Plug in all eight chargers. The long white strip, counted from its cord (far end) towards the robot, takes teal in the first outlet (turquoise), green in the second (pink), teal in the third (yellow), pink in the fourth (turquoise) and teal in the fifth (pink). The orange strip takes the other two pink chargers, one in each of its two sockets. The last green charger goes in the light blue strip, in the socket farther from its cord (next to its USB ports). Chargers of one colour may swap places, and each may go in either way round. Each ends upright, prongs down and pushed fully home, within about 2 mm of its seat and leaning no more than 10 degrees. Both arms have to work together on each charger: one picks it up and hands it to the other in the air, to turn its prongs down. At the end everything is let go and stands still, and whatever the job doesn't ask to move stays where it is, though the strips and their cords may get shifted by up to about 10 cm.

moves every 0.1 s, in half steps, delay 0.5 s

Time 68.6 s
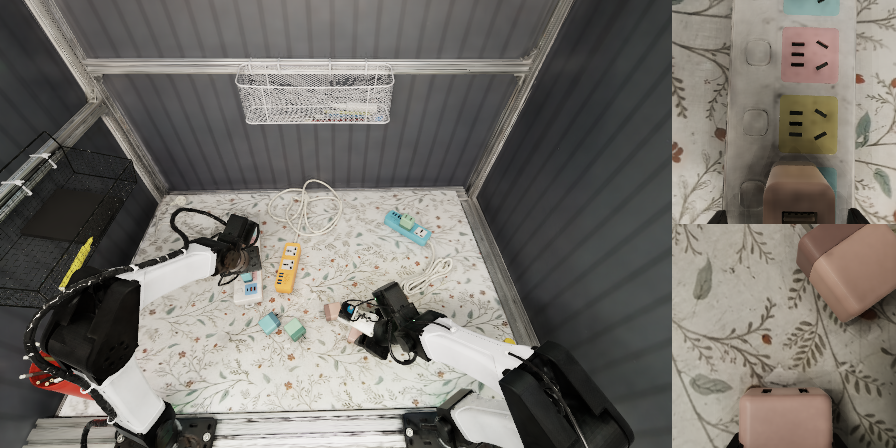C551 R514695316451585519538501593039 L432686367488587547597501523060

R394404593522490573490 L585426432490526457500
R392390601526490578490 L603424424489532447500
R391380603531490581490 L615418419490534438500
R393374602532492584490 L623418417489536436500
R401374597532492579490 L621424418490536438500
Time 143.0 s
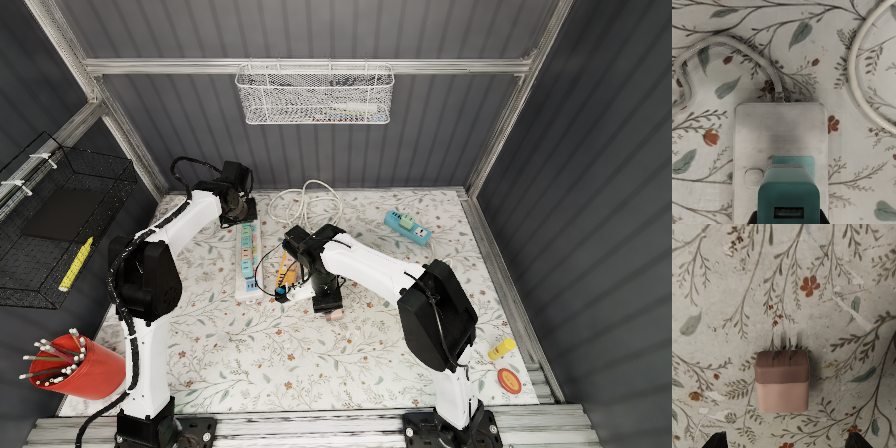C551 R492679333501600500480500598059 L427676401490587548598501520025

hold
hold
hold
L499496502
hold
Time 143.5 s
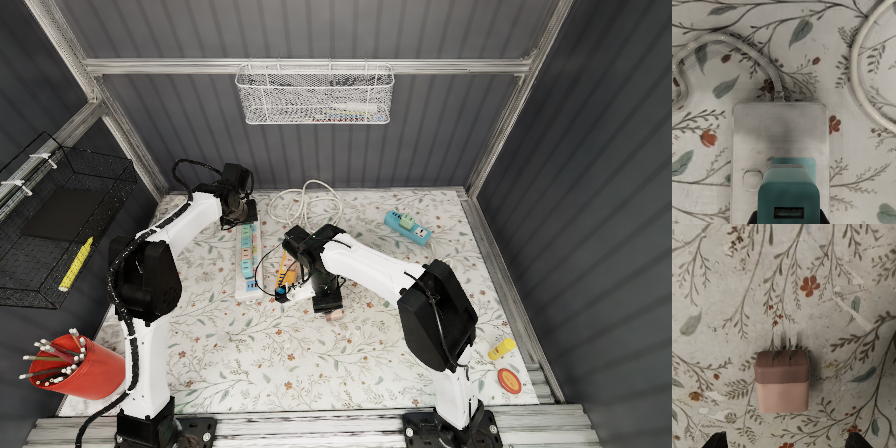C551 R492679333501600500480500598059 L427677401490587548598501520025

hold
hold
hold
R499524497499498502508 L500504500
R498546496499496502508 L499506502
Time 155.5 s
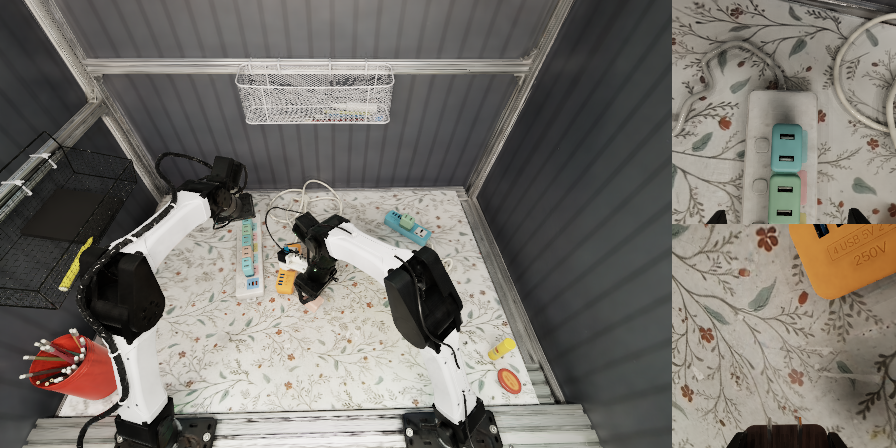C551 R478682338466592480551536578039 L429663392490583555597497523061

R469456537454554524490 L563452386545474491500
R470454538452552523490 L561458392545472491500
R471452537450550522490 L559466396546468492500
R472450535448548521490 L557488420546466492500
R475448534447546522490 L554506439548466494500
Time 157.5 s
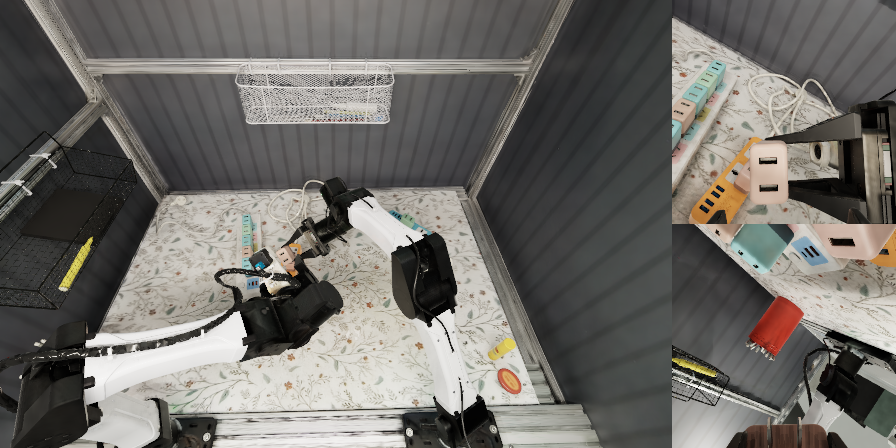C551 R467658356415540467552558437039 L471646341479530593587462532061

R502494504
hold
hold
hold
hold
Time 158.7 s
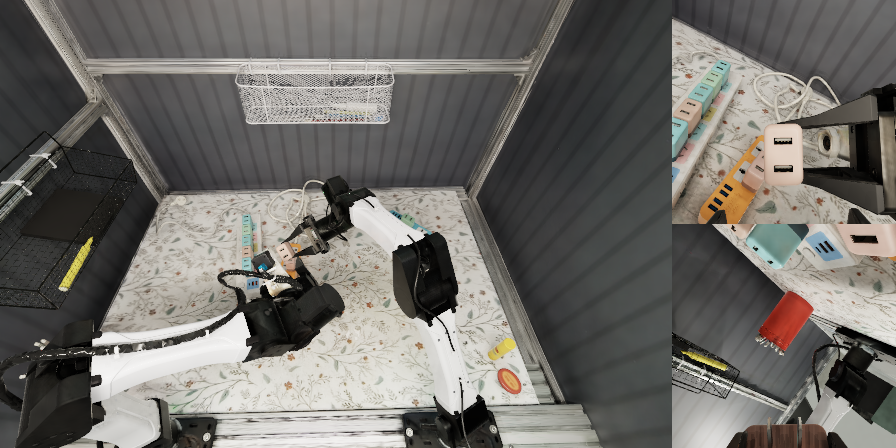C551 R466656358413537468548559436039 L471647341478531593588466532061

L497522536498504496500
L499522534499504495500
L498520531499504495500
L497520528499504495500
L499516521498504496500
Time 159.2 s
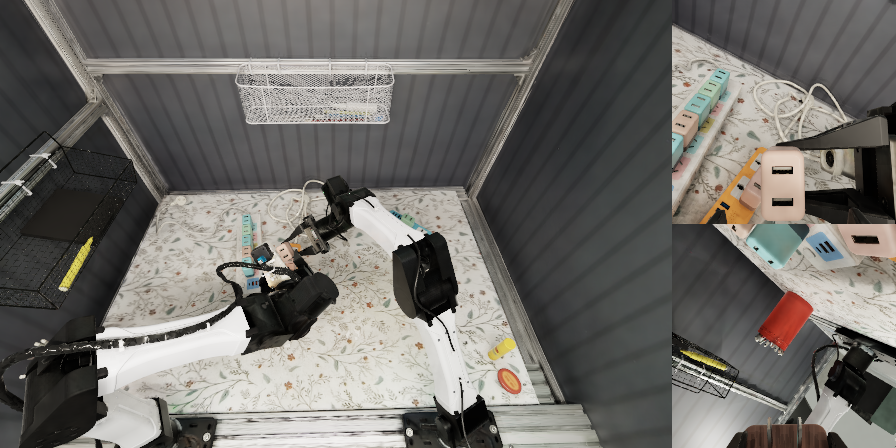C551 R466656358413537468548560436039 L469648346477529593588466533061

L501514514498504496500
L502512508498504496500
L500512507499504495500
L499512506499504495500
L499512506499504495500
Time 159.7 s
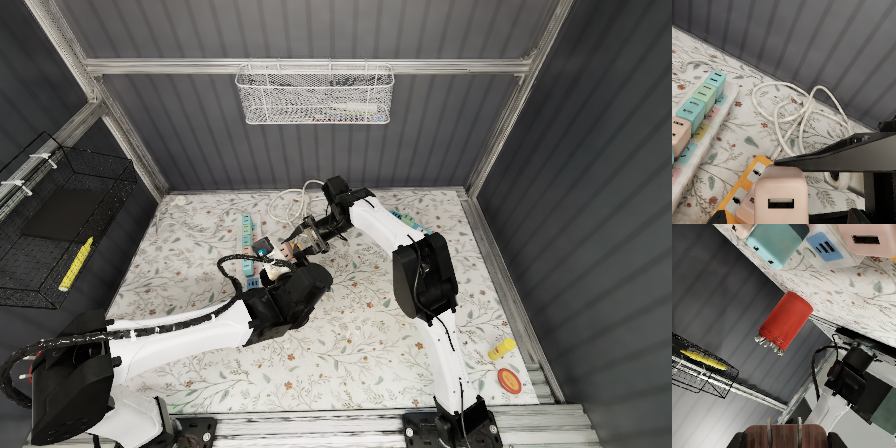C551 R466656358413537468548560436039 L468650352477529593588466533061

L498510503
hold
hold
hold
L498496499
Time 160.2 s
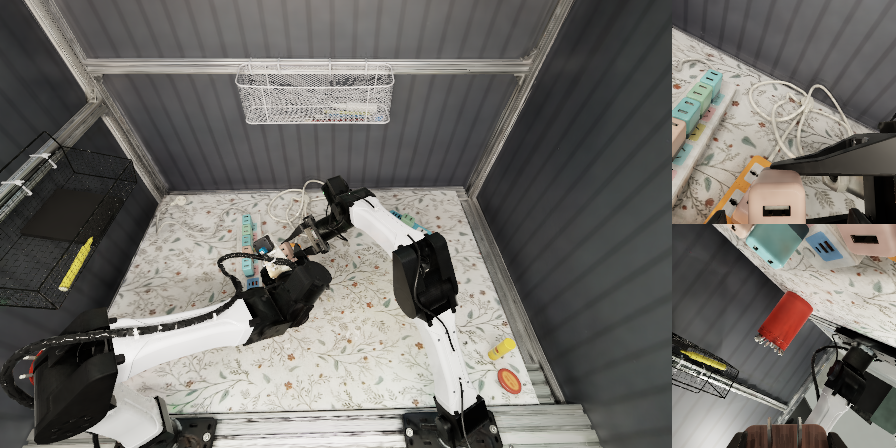C551 R466656358413537468548560436039 L468651352478530593588466532061

L497496501
L497496501
L498496499
L498496499
L498496499
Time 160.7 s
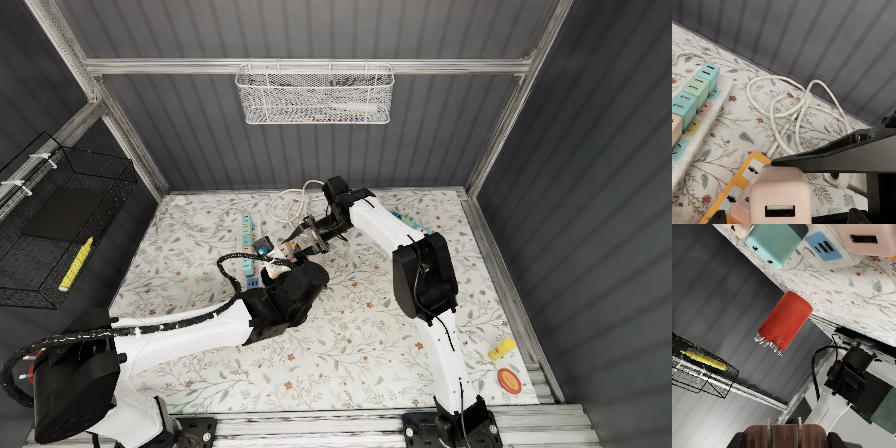C551 R466656358413537468548559436039 L469652353480531593588465531061

L498496499
L498496499500498500460
L498496499500498500460
L498496499500498500466
L503494499501500498484
L503494499501500498485
L503494499501500498485
L503494499
R502500501500500500521 L503494499
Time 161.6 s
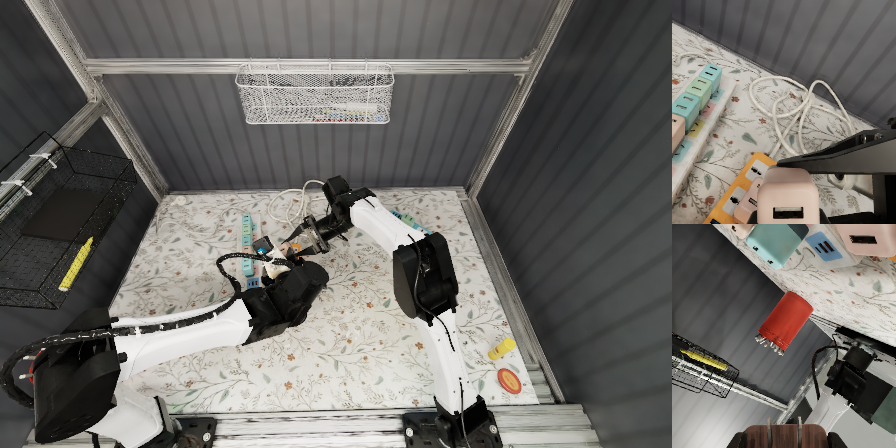C551 R467656358413537468548559436039 L468652353479531593588465531026

R502500501500500500521 L503494499
R500500500500500500516 L502494501
L502492501
L502492501
L502494501
R513496505 L502498508497504501490
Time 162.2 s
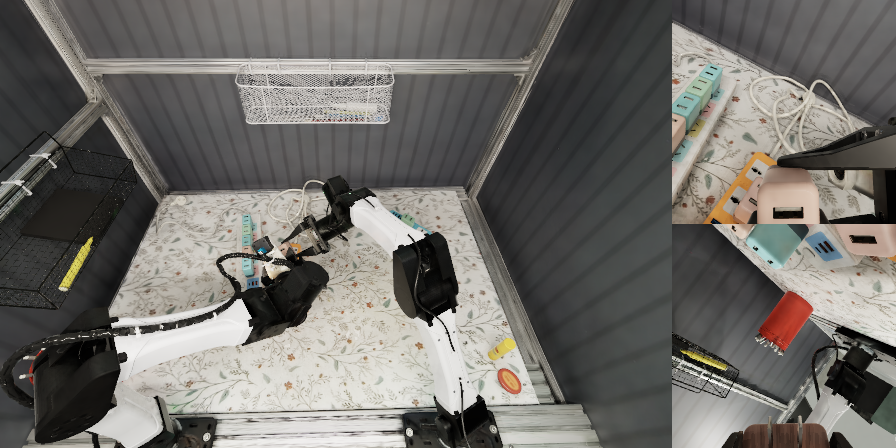C551 R467656358413537468548559436051 L468652353479531593589466532025

R525492508 L504502516492506502490
R552486510507500492500 L508508533478516506490
R575482514514500488500 L506518548467524513490
R596488503527498479500 L506532561453534521490
R610500483531494467500 L501548568446538528490
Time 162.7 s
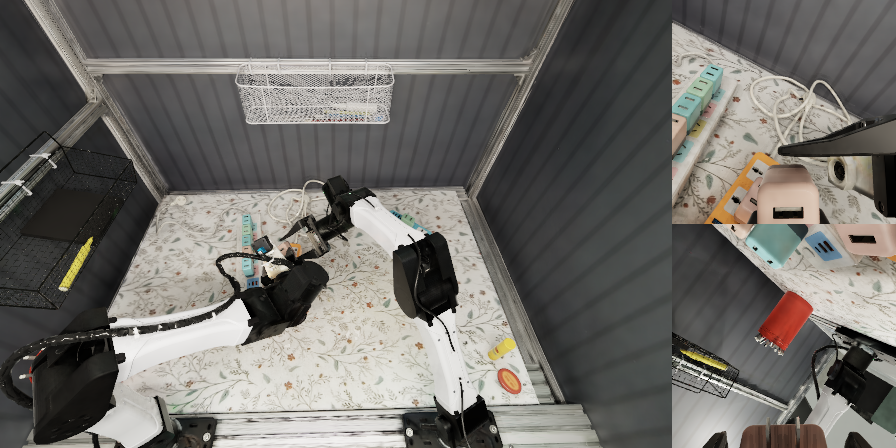C551 R467656358413537468548559436059 L468652353479531593588466532025

R617510463534492458508 L489558577443538534490
R618518446534490450508 L482564582442536535490
R607526456537490452505 L507574562437548532490
R598528472539490453500 L523580548432554532490
R578528486531492463500 L522594538433554530490
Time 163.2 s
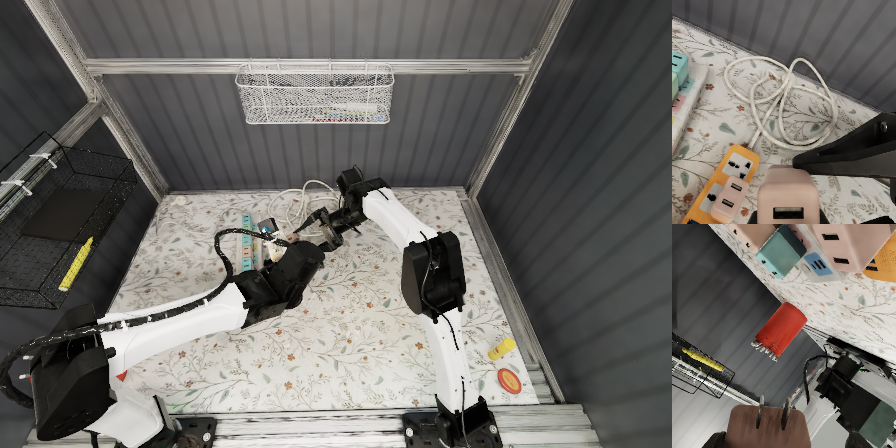C551 R477653362414544474550565443060 L473649359493544590592468522025

R562528497524496470500 L510602534434550529490
R538526502514496480500 L501614514444542525490
R523522504507498488500 L495620497453534521490
R512516507504498493500 L492606482464526514490
R510514506 L494582483476518509490
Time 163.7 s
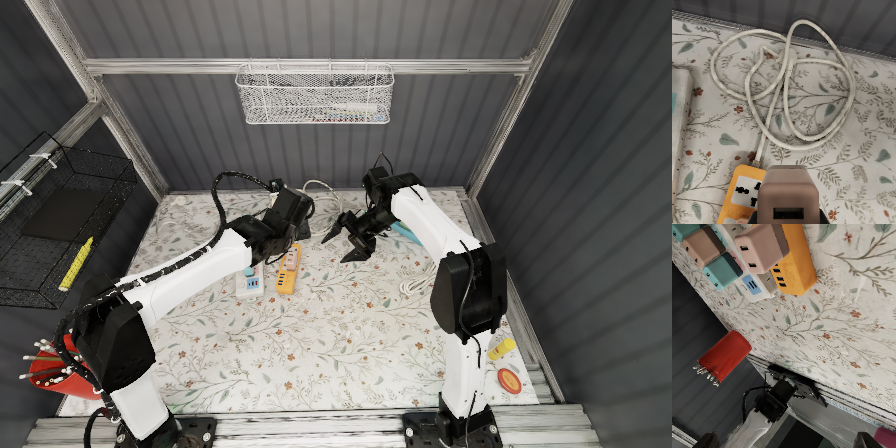C551 R497653354429568484568562460067 L471651378500567575598487511025

R509512505 L497562489485512505490
R507512504 L496556491488508505490
R505510503 L496548495491506504490
R502508504 L498540499492504502490
R501506503 L498538499492504502490
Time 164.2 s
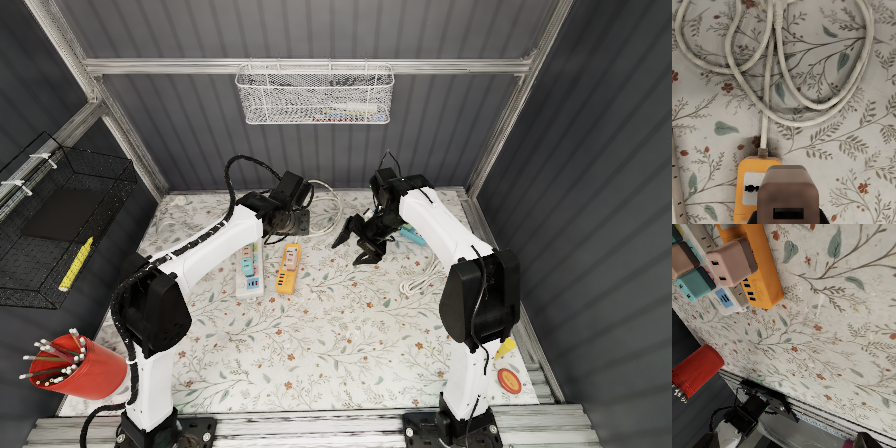C551 R502654353435575488574558466067 L470662382505583556600498495025

R501504503 L497538501492504502490
R499504502 L497538501494502503490
R499504502 L498534499494502503490
R499504502 L499526497
R499504502 L501510498
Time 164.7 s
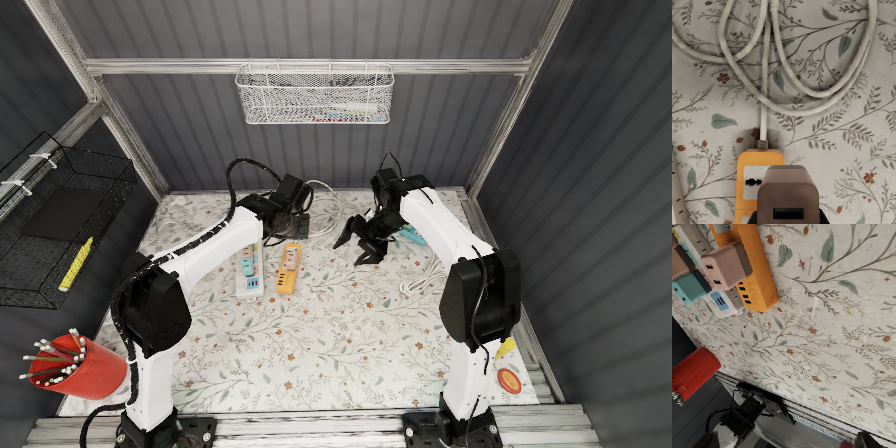C551 R503655353437576489575557467067 L470665381505584553600499492025

R499504502
R499504502 L501494503
R499504502 L501496503
L499496502
L499496502
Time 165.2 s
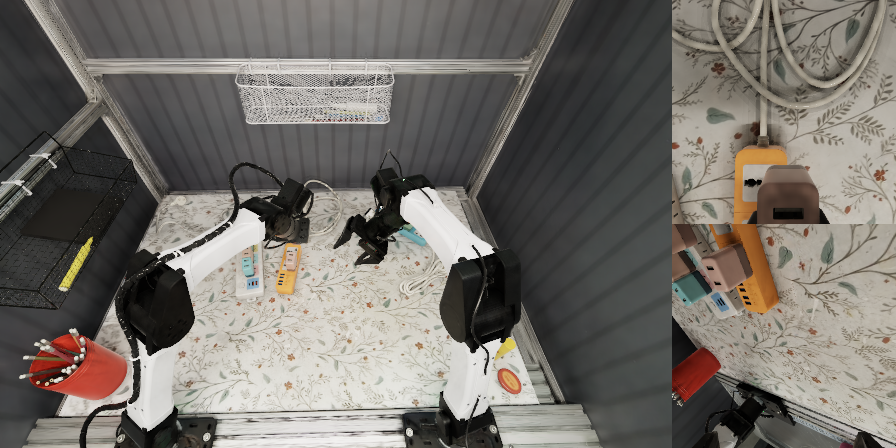C551 R504655354437576489575557467067 L470670381505586550600500490025

L499496502
L499496502
L499496502
L500496500
L502496501
L502496501
L497502501
L496510500
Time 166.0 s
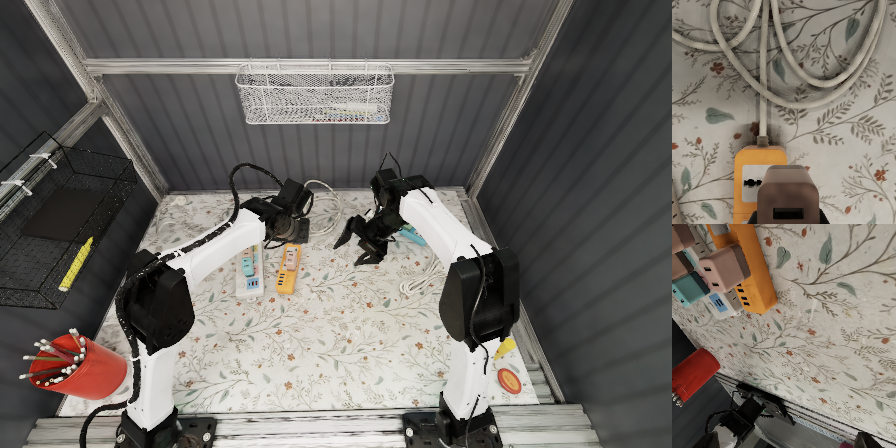C551 R504656354437577488575557466067 L470670381505586550600500490025

L491518499
L488526497
L487524495
L490514494
L492506493
L495500492
L497496494
L498490496505502496490
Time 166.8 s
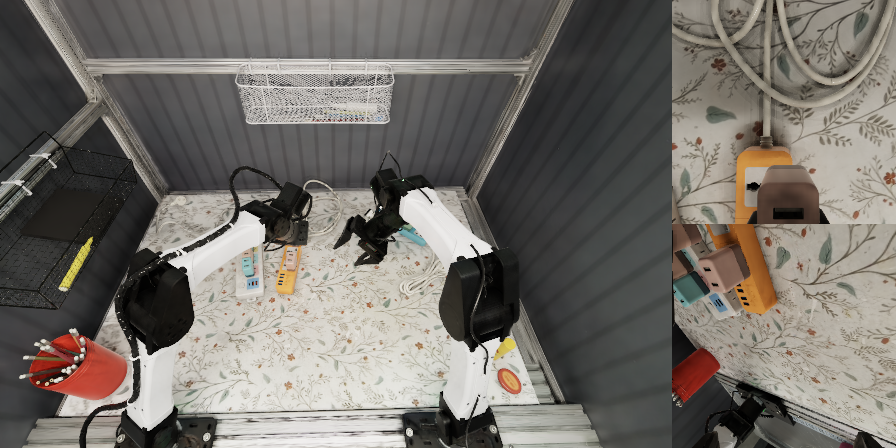C551 R504656354437577488575557466067 L468674381504587550600500491025

L499488497505500496490
L499480497505500496490
L499478497505500496490
L500480496
L499480495
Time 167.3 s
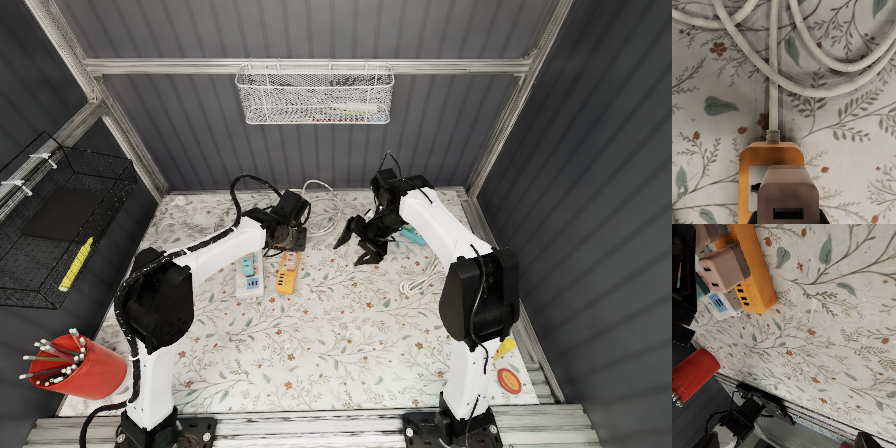C551 R504656354437577488575557466067 L467679380504588548600501491025

L499478495
L499478495
L499480495
L499482497
L500490500
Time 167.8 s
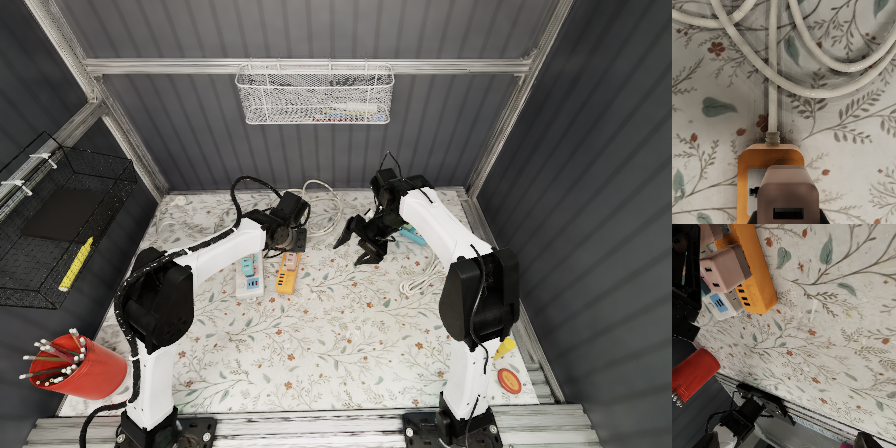C551 R504656354437577489575557467067 L467680380504587549600501491025

hold
L500504500
L500504500
L500504500
L500504500
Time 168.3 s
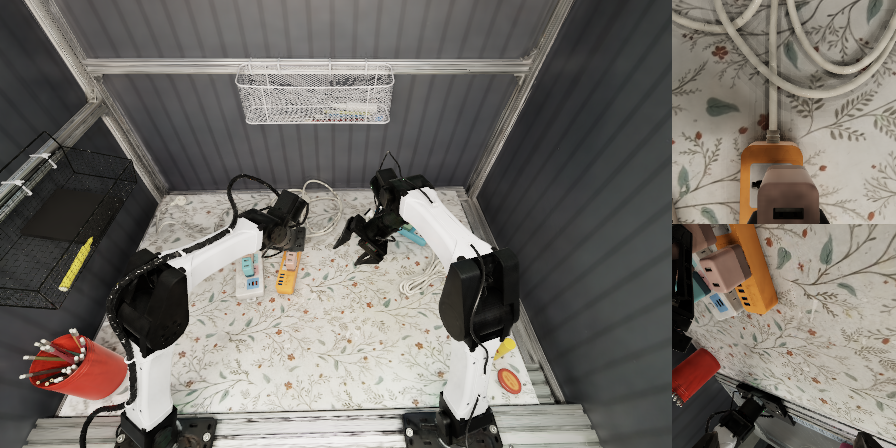C551 R504656354437577489575557467067 L467677379505586550600499490025

L500504500
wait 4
L499506497
L500508496
L500510496
L500510496
L501510498
L503510499
L502510501
L503510499
L503512499
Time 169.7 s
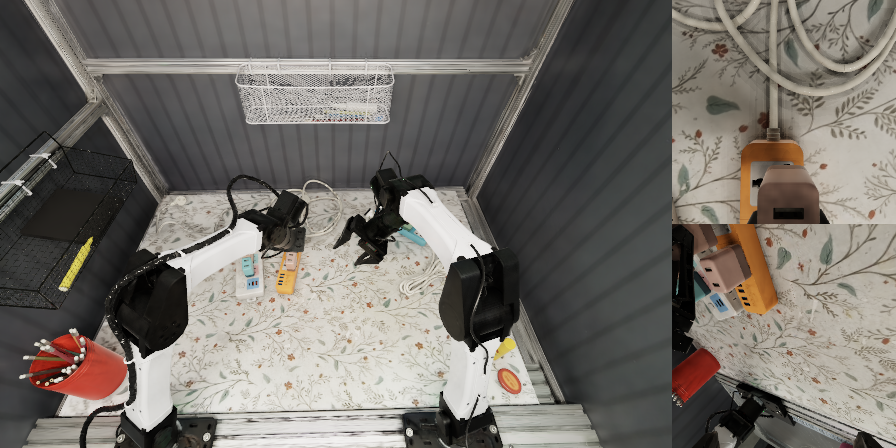C551 R504656354437576489575557467067 L466678379505587550600500490025

L503514499
L502514501
L503514499
L503516499
L501518498
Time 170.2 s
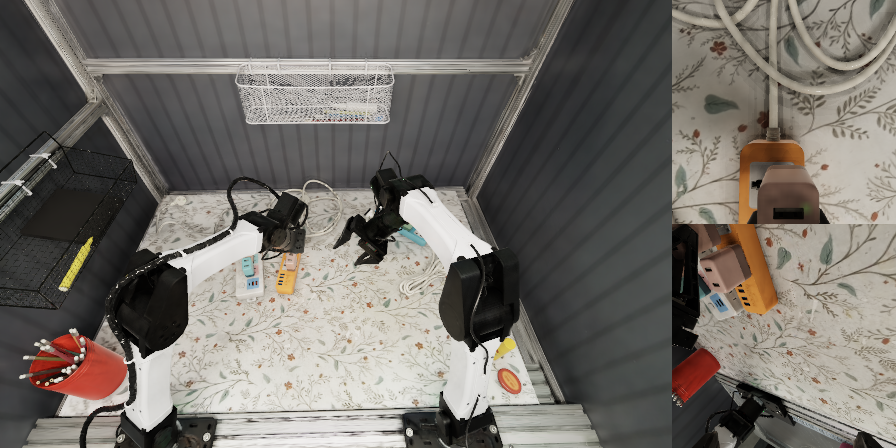C551 R504656354437576489575557467067 L466679379505586550600499490025

L499528497
L499536495
L499542495
L496546491495500501490
L495548488494500503490
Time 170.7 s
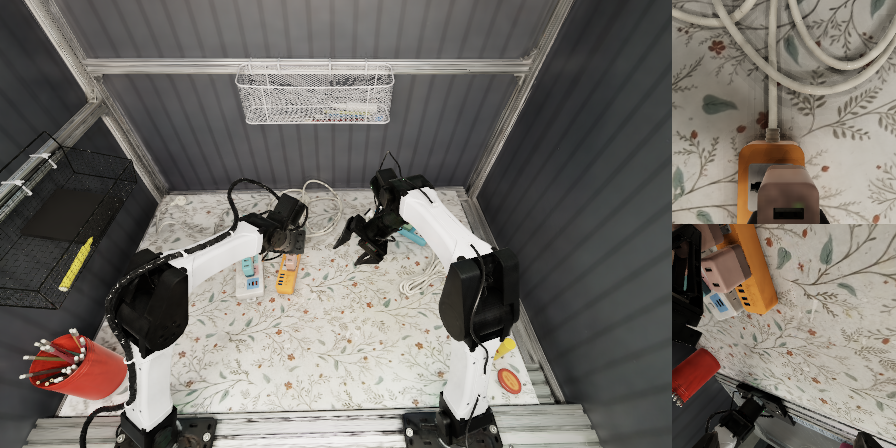C551 R504656354437576489575557467067 L467680379506586550600499490025

L495558485491500504490
L494568483491500504490
L492576482488500505490
L492586479487500506490
L491592476484502507490
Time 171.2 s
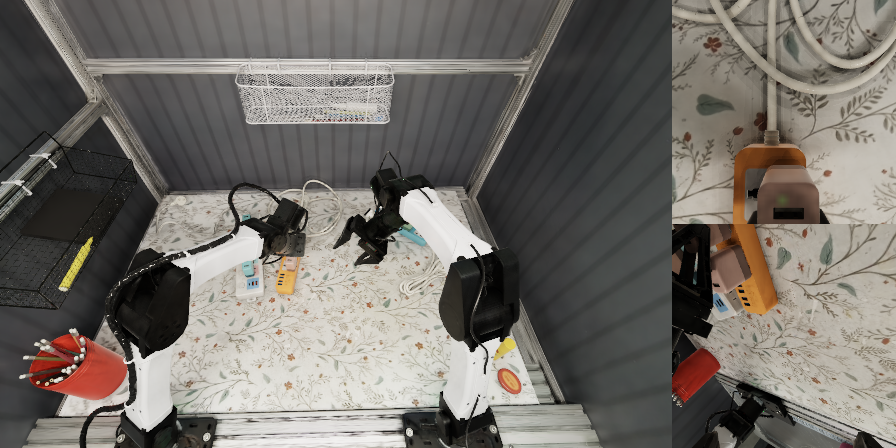C551 R504656354437576489575557467067 L467683379506585552600498490025

L489592475483502509490
L488596472482502508490
L491582476483500509490
L492570479483500509490
L495538488486500508490
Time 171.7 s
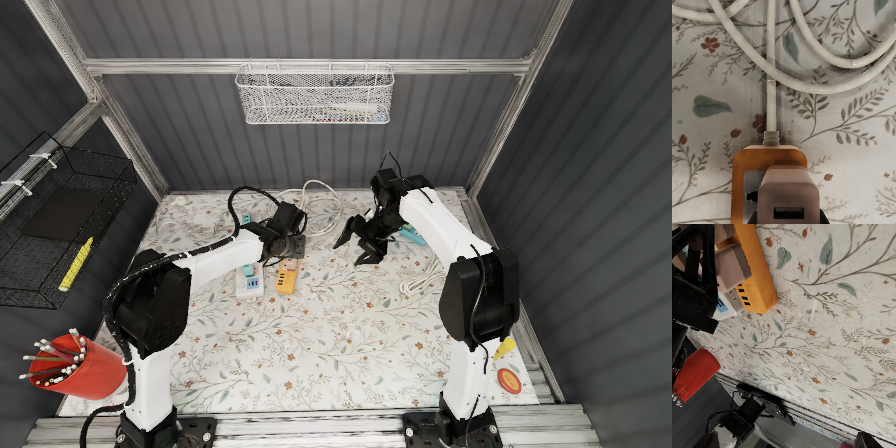C551 R504656354437576489575557467067 L467684379507584554600497490025

L500504496487500506490
L500506496487500506490
L500508496490500506490
L500510496494500503490
L501508498
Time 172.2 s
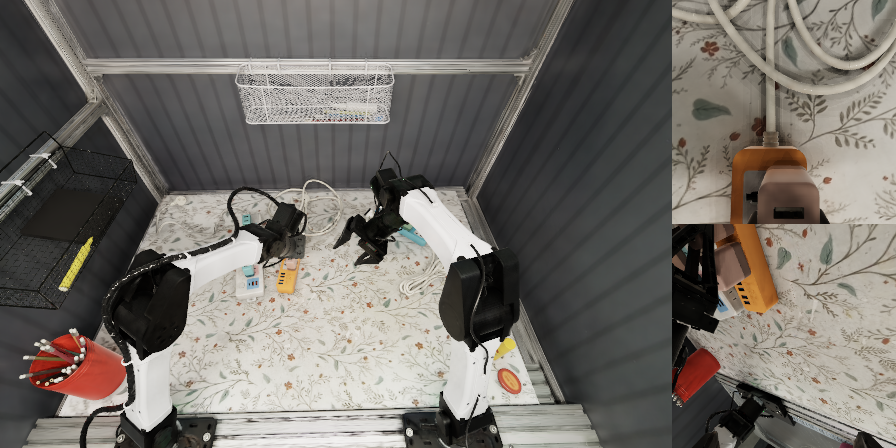C551 R504656354437576489575557467067 L467684379508583555599497490025

L502508501
L502508501
L502508501
L502506501
L502506501
